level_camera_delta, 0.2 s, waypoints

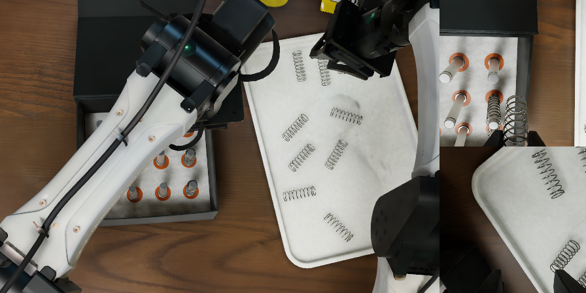R 230 740 322, -35 93 8, 87 36 -33, 29. L 51 715 226, 11 99 13, 99 -12 9, 14. Camera 872, 10 96 24, 99 -11 0

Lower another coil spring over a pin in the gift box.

R557541542517460458501 L494514507499501504486
